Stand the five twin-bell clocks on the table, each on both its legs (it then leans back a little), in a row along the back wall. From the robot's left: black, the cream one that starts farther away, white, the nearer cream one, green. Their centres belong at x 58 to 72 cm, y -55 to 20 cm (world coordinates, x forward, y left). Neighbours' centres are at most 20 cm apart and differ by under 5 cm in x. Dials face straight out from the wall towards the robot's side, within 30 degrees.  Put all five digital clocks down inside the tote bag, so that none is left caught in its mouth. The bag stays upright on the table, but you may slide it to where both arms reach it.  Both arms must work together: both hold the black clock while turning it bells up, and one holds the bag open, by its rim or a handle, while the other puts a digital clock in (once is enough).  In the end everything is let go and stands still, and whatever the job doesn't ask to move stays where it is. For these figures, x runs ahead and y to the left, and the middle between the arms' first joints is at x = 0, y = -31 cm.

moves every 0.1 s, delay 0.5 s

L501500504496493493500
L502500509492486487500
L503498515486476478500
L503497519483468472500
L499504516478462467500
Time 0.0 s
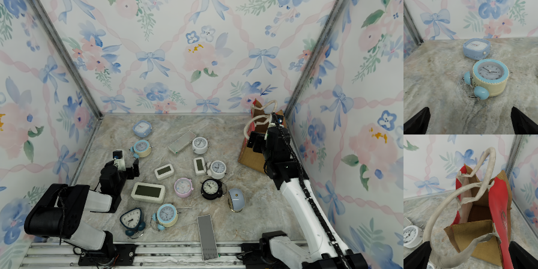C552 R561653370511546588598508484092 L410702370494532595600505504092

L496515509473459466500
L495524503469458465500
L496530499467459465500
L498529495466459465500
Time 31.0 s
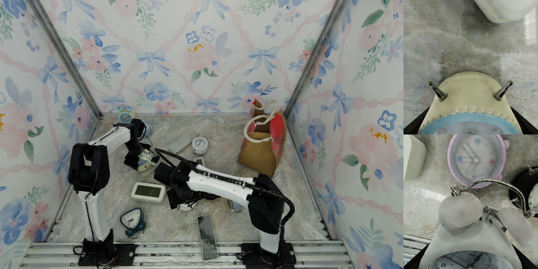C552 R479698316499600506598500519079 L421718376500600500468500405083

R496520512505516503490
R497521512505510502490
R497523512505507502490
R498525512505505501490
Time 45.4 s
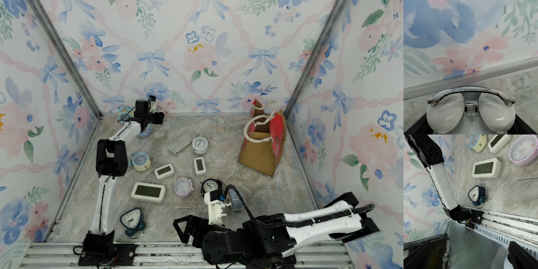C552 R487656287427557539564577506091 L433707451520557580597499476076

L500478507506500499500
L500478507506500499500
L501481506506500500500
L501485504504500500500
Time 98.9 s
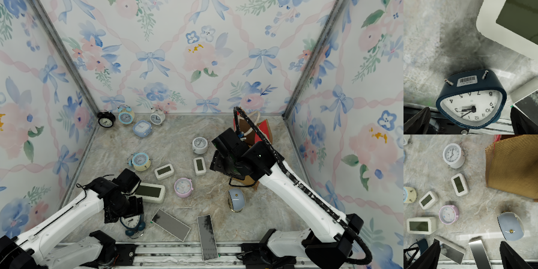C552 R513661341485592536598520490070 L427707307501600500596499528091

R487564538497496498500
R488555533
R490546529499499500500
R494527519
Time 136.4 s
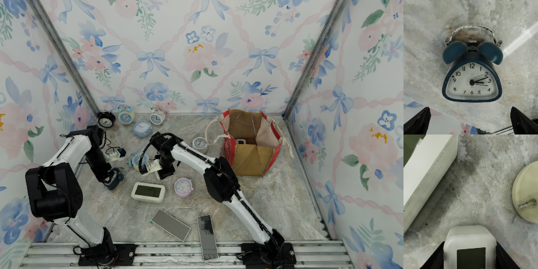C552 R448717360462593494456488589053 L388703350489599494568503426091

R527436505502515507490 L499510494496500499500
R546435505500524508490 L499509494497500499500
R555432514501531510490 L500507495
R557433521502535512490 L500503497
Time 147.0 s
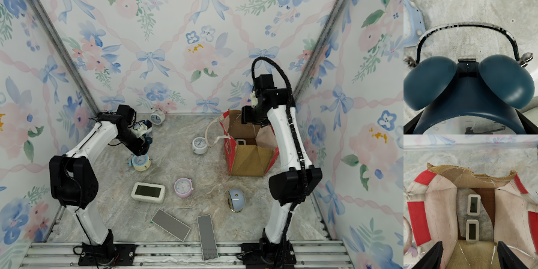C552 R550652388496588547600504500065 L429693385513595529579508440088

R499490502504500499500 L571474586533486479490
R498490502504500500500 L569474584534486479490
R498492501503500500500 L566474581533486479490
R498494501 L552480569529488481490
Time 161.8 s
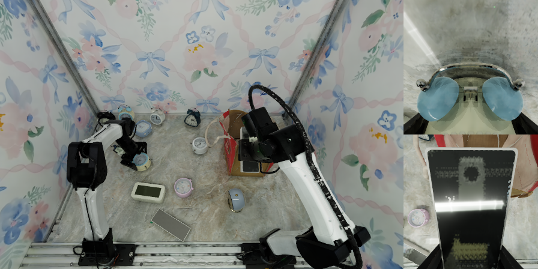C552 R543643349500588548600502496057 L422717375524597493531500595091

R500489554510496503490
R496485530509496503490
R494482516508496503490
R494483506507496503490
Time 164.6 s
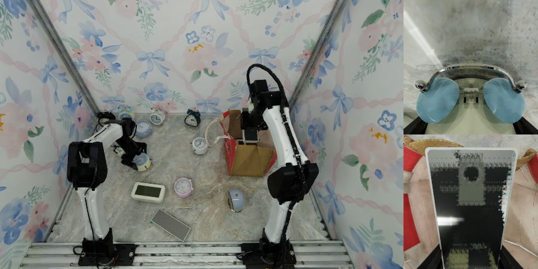C552 R550666386499595532600501500057 L422716375524597491531501595083

R500563497491500500490 L529469546532532517490
R500551498494500500490 L529471559539536520490
R500543496495500501490 L528468570544538520490
R500528495496500500490 L526464577548538521490
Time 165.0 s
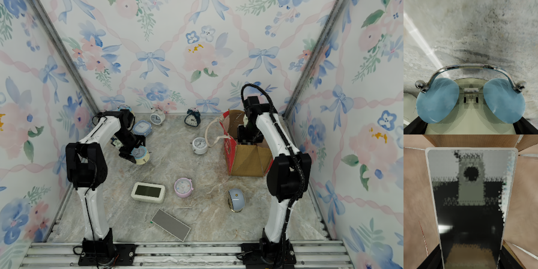C552 R550689384500598518600500500057 L424704380521598496535496594083

R500519495496500500490 L526462581550538521490
R500514493495500500515 L527461582550539521490
R501513490494500500515 L530457582551540521490
R501514488493500500512 L533454584552540520490
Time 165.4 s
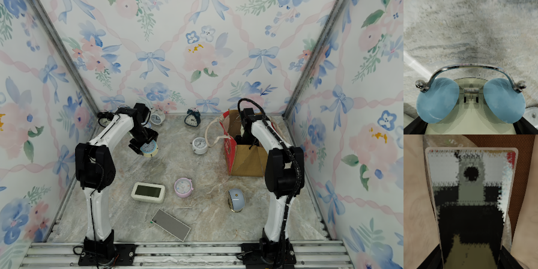C552 R550705384500599514600500500057 L436701390507599515567484573083

R501514487493500500500 L535457584552539520490
R501497488495500500500 L533470578547535519490
R500477491498500500500 L532481571542531517490
R500453496502500500500 L526491559533523511490
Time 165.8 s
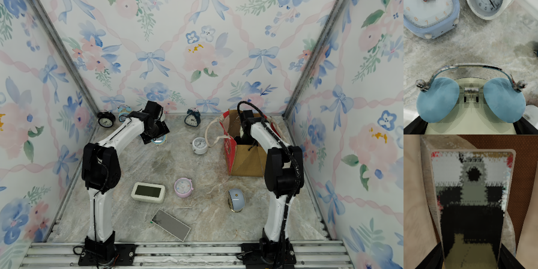C552 R550706386499599517600501499071 L445698409504587549592477532083

R499433502506500500500 L521491551528516506490
R499420503508500500500 L515489543524509501490
R499415499508500500500 L512490537521505499490
R500410495511500500500 L509489530519503497490
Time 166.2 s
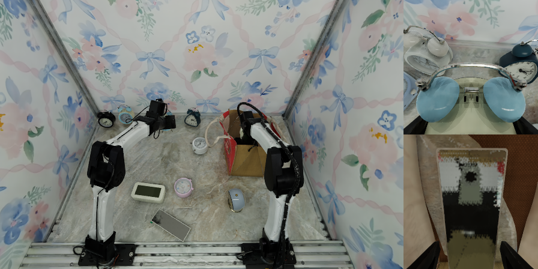C552 R550707384500599513600501499071 L453698428513568572599490491083

R500408492515500500500 L507489524517502497490
R500409490518500500500 L504492518514502497490
R501410491521500500500 L503496514511502498490
R502423492520501499500 L502501511509502498490
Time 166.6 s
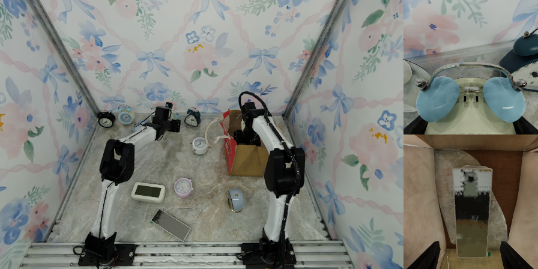C552 R549690389499598520600502499071 L457710437518562577598499479083

R503437493517501499500 L502506509508502499490
R503460493511501498500 L501506507506502499490
R502474494507501498500 L500506505505502500490
R501482493504501498500 L500506503504501500490
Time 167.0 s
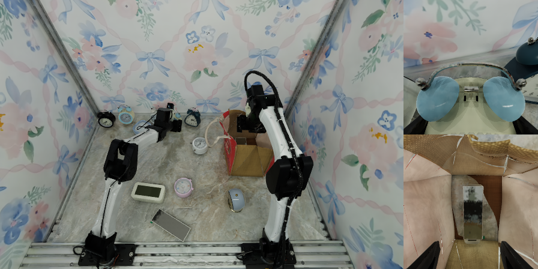C552 R549665390496593536600504500071 L458710441519555581597499478083

R501483494504500498500 L500506502503501500490
R500482494505500499500 L500506502503501500490
R500482495505500499500 L499506503503501500490
R500483495505500499500 L499506502
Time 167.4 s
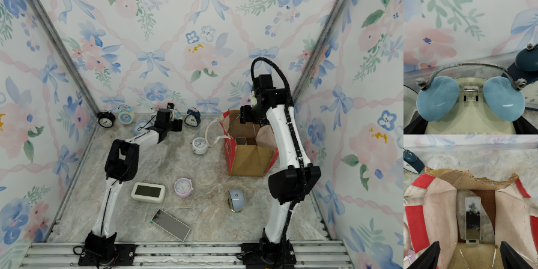C552 R550654390496589546600504500071 L459710442520552583597499477083

R499485496504500499500 L500506501
R499491498 L500506499
R500497500 L499506499
R500503500 L499506498
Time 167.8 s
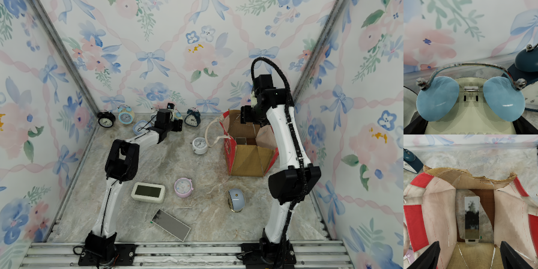C552 R550653390497588547600503500071 L459710443520550584597499477083

R501504500 L499506498
R500504501 L499506498
R500504501 L499505498
R500504501 L499505498
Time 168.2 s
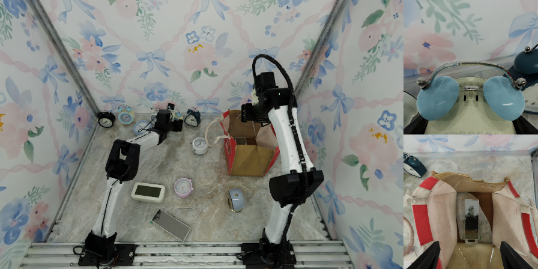C552 R550648388498586551600503500071 L459710443521548585597500476083

R500504500 L499505498
R500504500 L499505498
R500503501 L499505498
R500503501 L499505498
R500502501 L499505498
R500502501 L499505498
R500502501 L499505498
R500502501 L499505498
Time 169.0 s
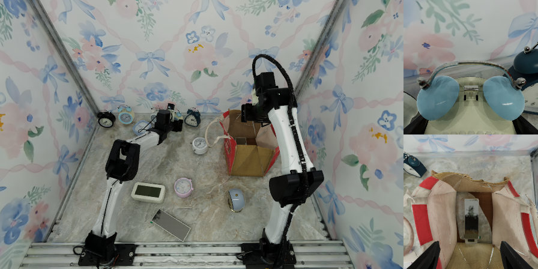C552 R550649388498586550600502500071 L459710443522547585597500476083

R500502501 L499505498
R500502501 L499505498
R495498484499497500507 L499500499
R490494468498495499507 L499495498
R481489445497491498500 L499492499
R474477429499487498500 L499488499
R466484422499484497500 L499488499
R461498423497482496500 L499488499
R455520431494481495500 L500488499
R452533441493481495500 L499488499
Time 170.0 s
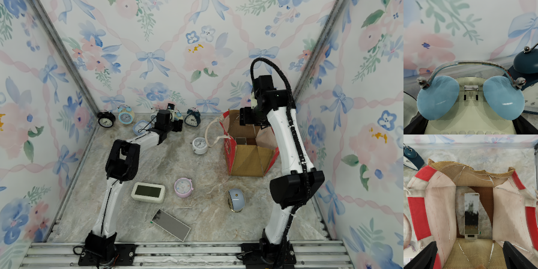C552 R548652382497589545600501503078 L459710443522547585597499476083

R452540449494482495500 L500488499499500500514
R450539456496484496500 L499488499499500500509
R448537460498484498500 L499488499499500500508
R447536462499485499500 L501473508507499498500
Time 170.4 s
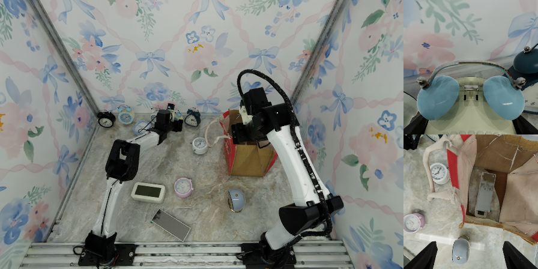C552 R534649357491591541597499525078 L459710443522548585597499476083

R447537462498485500500 L501454507511499497500
R446537462498485500500 L500443501512499497500
R444540463497485500500 L498436494512499497500
R442545462495485499500 L497426492513500497500
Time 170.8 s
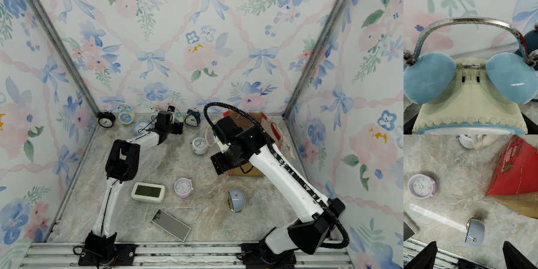C552 R517665338491596527588495548078 L458717439520558579597500475091

R441546461494484498500 L496416485514500496500
R440546459494484499500 L495414478513500496500
R443543459493484500500 L494419476512499497500
R446538460493485500500 L495425479512499497500
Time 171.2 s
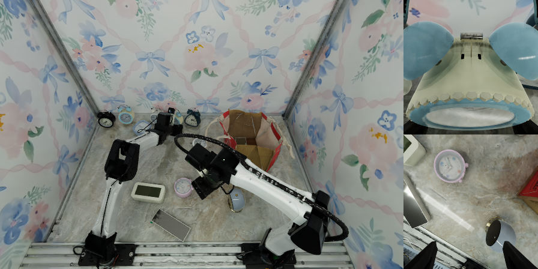C552 R500678323489597520575495566078 L457716436520560577597500475091

R455527469494488502500 L498444489510499497500
R461518476496491503500 L501462496508500498500
R475507486497495504500 L503474502507500498500
R485500493498497503500 L503478502507500499500
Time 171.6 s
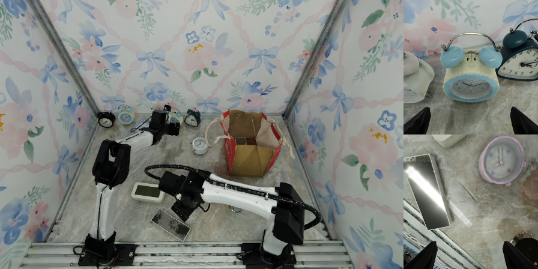C552 R483695309493599512559495580078 L455700428521557579597499475091

R492497497498499503500 L504477503508500498500
R494497498 L504476504508500498500
R495498498 L503474505508500498500
R495498498 L502474506508499498500
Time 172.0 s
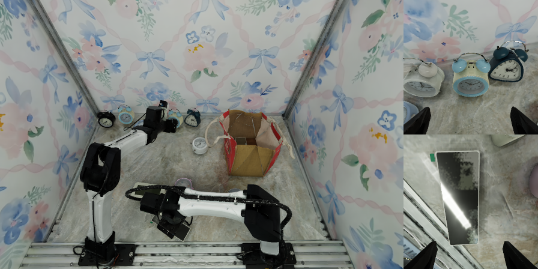C552 R472704301493600506550498586078 L454692424521555581597499475091

R496498499 L501478505507499499500
R497499499 L500485504505499499500
L501495502
hold
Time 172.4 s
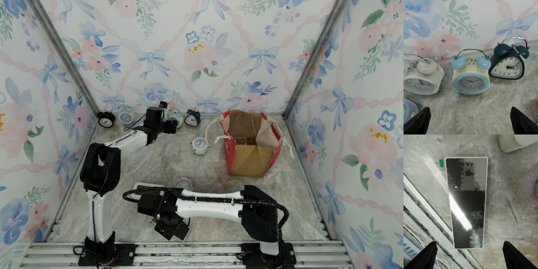C552 R471703301492600506550499586078 L454692424521555581597499475091

L501503500
L501503499
L501504499
L501503499
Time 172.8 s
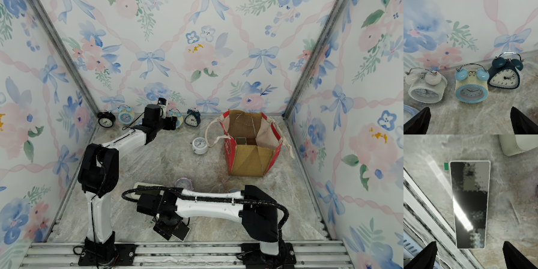C552 R470703300491599505550500587078 L454685425521549585597499476091

L501503499
L501503500
L500503500
L500503500
L500503500
L500503500
L500503500
L500503500
L500503500
L500503500
L500503500
R500511501500498500500 L479501496499497500500
R499521501500496500500 L458499492499493500500
R500530501500496499500 L431496486499488500500
R503535500500497498500 L409485485501484500500
R504533500 L400475485503482499500
R503529501 L402473484504483499500
R503524501 L406478482503484500500
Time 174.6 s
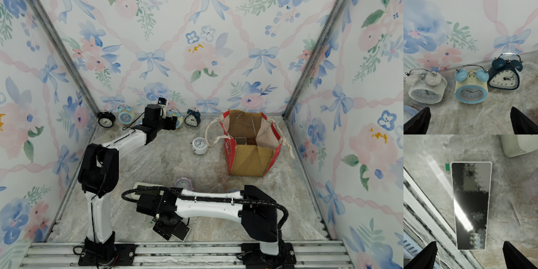C552 R469704300489599505548501587078 L452688424520551584597499477091

R503521500 L408485481502484500500
R504515500 L413488481501485500500
R504510500 L417490480500487500500
R504506500 L435491482500490500500
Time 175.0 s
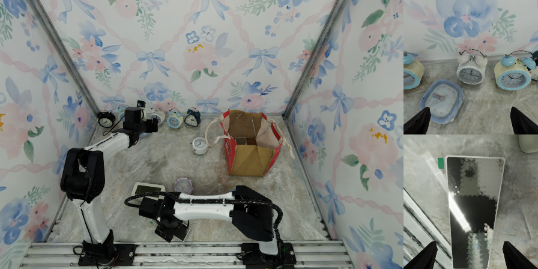C552 R470714300491600505546500589078 L420685419503552585600500497091

R505506500 L450493485499493500500
R507506500 L476495490
R507505500 L492495494
R504503499 L501492497501503501500
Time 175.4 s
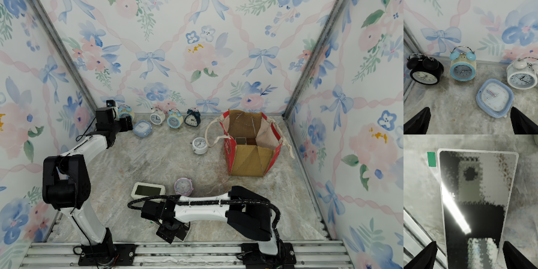C552 R469718300490599505546500589078 L389681414485551585598499518091

L502491498502503501500
L502490498502502501500
L501491498
L501494498
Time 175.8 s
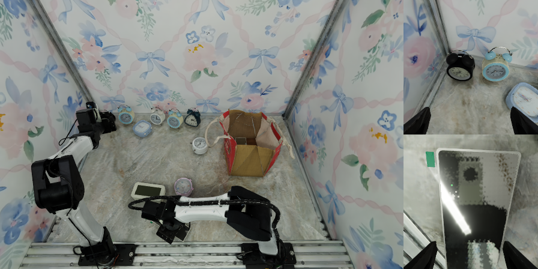C552 R470719300490599505546500589078 L376681410478553582596499527091

hold
L500503499
L500504499
L500504499
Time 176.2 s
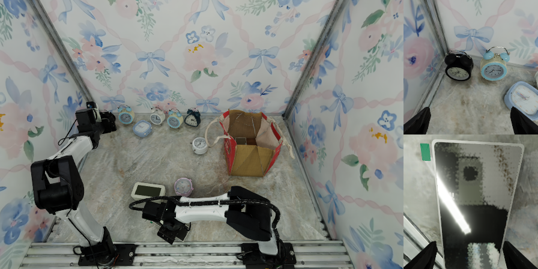C552 R470719300491599505546500589078 L377679410479552583597499525091

L500504500
L499502500
hold
hold
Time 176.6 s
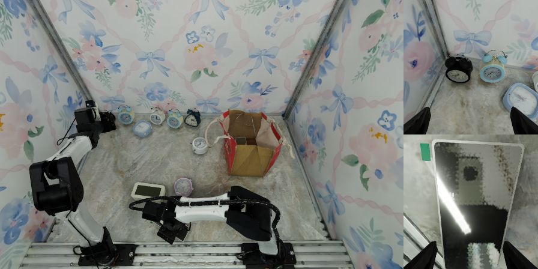C552 R470719300491599505546500589078 L377678410480551584597499524091

R501500500500500500467
R501500500500500500467
R501500500500500500482
R501500500500500500488
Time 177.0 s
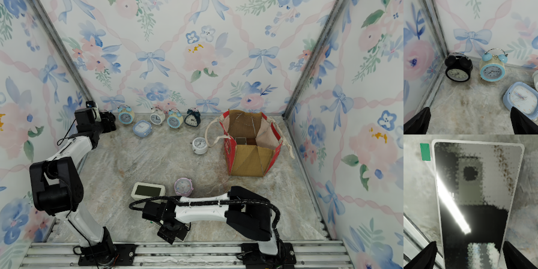C552 R470719300491599505546500589078 L377679409480551584597499524091

R501500500500500500488
R501500500500500500488
hold
hold
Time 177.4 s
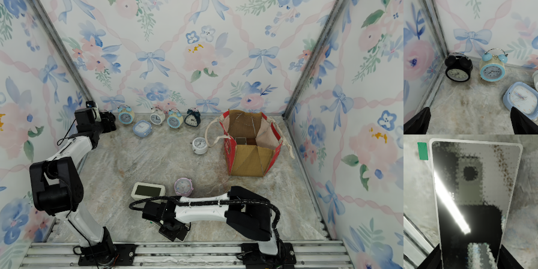C552 R470719300491599505546500589058 L377679409480551584597499524091

R500483500
R500467500
R500451501
R498439502
R511429513504505506490
R526424522506510507490
R545422535509516508490
R555423544511520508490
R560427547513522508490
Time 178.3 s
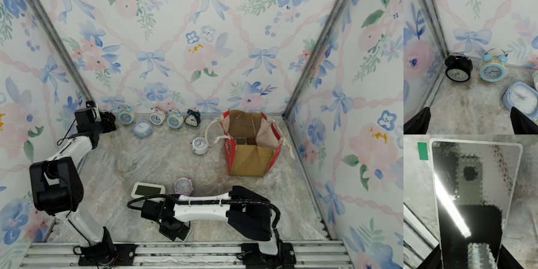C552 R471713300494600504546499589058 L377679409480551584597499524091

R563432546513523507490
R563435545513522506490
R562434545513522506490
R560428546514522508490
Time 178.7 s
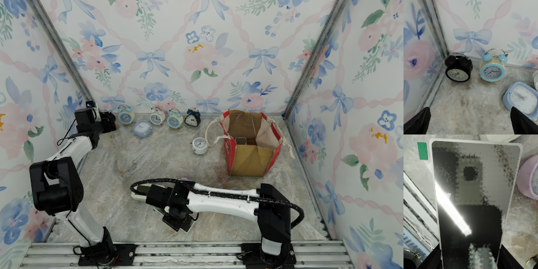C552 R480691308486598510556500583058 L377679409480551584597499524091

R560425546515521509490
R561427546515520508490
R562431547515519507490
R561440552513519506490
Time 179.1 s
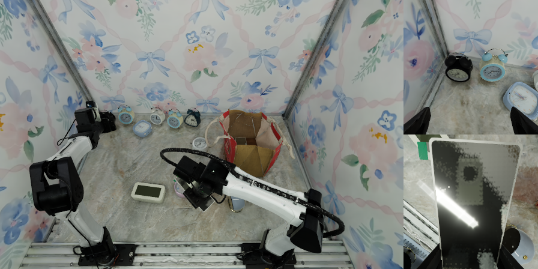C552 R499673323484596523574497567058 L377679409480551584597499524091

R558448556511519505490
R550466565508518504490
R544481572506517504490
R538495576504516504490
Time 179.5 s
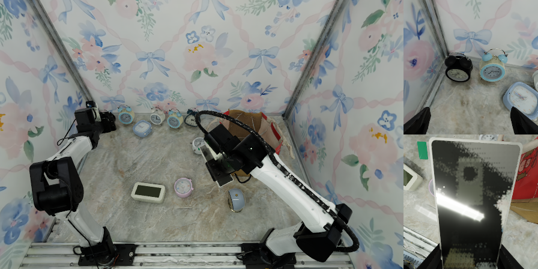C552 R518653339483590539589497545058 L377679409480551584597499524091

R535499580504516504490
R526506569503513504490
R521513557501511504490
R512528532495507503490
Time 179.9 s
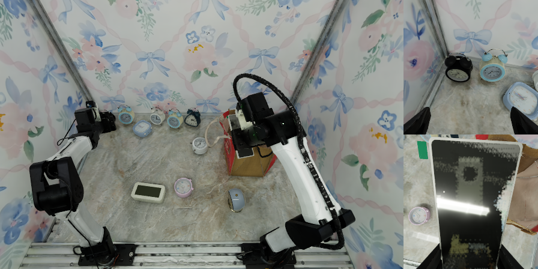C552 R538642360492587549598498520058 L377679409480551584597499524091

R505538518492505502490
R501548507489503501490
R499555504487502501490
R499559507488502501490
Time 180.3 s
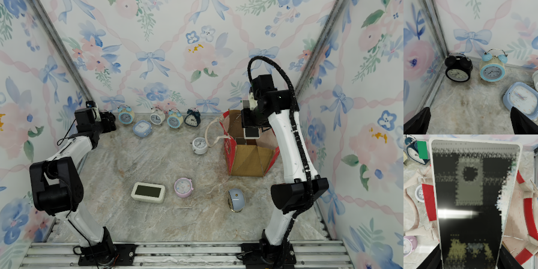C552 R548649383498589545600500504058 L377679409480551584597499524091

R500560508490502501490
R501560507494502502490
R502559506498502502490
R501549508499502501490
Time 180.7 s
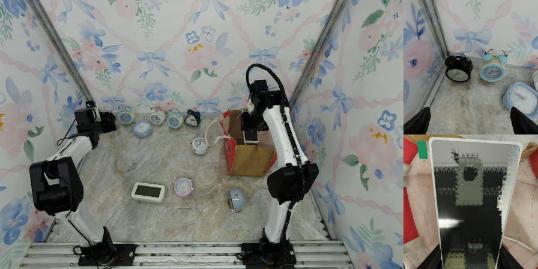C552 R550666384500596529600500502058 L377679409480551584597499524091

R501538512500502501490
R500527514
R500525512503502501490
R501515509503502501490
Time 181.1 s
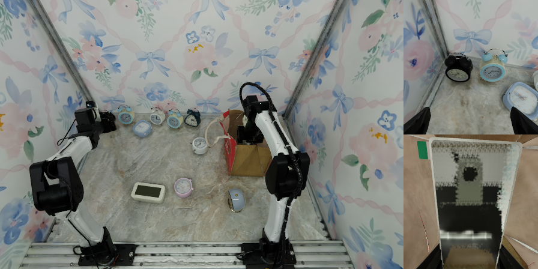C552 R550690380501599511600499501058 L377679409480551584597499524091

R501505511504502501490
R501498512504502501515
R501498509503502501515
R501498508503502501512
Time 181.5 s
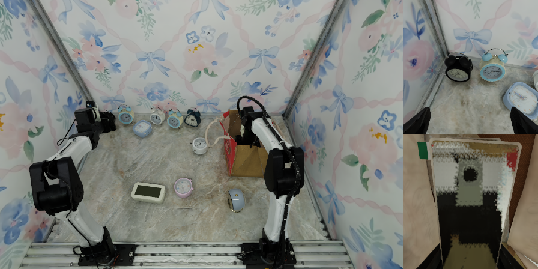C552 R550702380501600507600499501058 L377679409480551584597499524091

R501498507503502501500
R500498505
R500498503
hold
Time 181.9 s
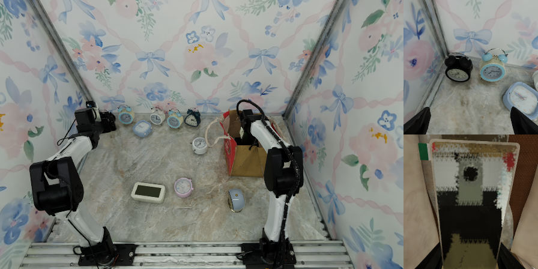C552 R550704381500600508600500501071 L377679409480551584597499524091

hold
R499480503503500500500
R499461504507499500500
R499441505508499500500
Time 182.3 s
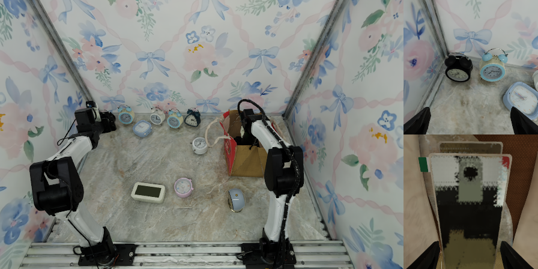C552 R550704383500599510600500500072 L377679409480551584597499524091

R499428502507499500500
R500413499511499500500
R500408495514500499500
R501409488517500499500
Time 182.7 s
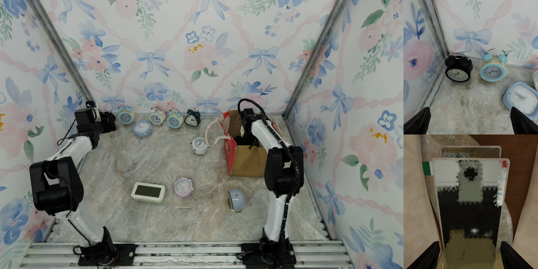C552 R550701385499599513600501499072 L377679409480551584597499524091

R501406487521500499500
R496412476522497499519
R490419467520494499519
R477434450516488498510
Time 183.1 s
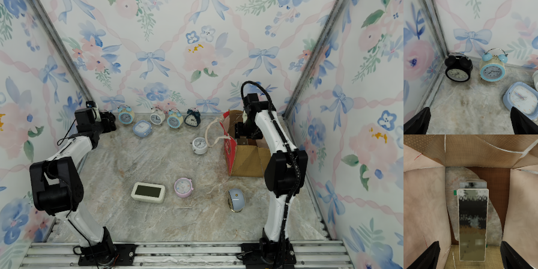C552 R549678391497596527600503500072 L377679409480551584597499524091

R468445441513484498500
R455469438509478497500
R445489441506474496500
R435515451503471494500
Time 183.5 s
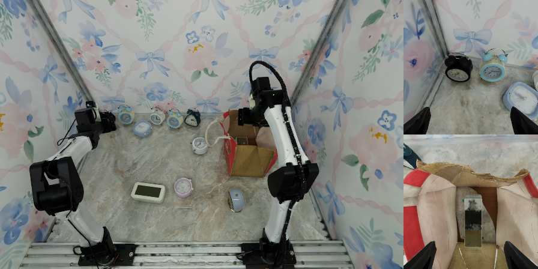C552 R549652388495588547600505501090 L377679409480551584597499524091

R429528464502470494500
R429538474502471494500
R430540480504473495500
R430540482505473497500
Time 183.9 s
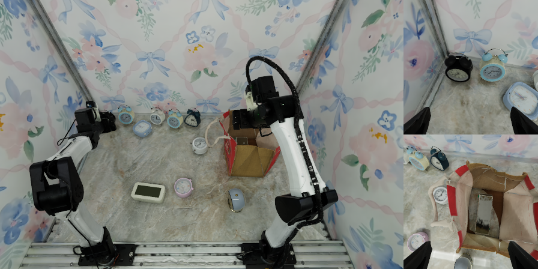C552 R535640369485583554598504521090 L377679409480551584597499524091

R428539484505473498500
R426541486504472498500
R423546485502471497500
R423550482501470497500
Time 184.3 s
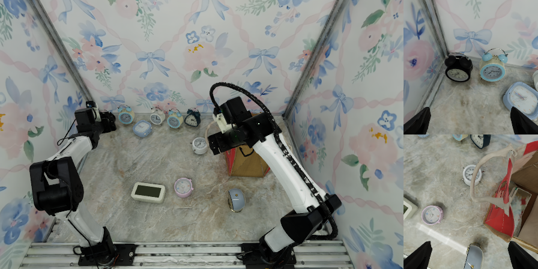C552 R511654356474588541586501552090 L377679409480551584597499524091

R422549479500470498500
R423548478500470498500
R422546477500469499500
R423539479501470501500
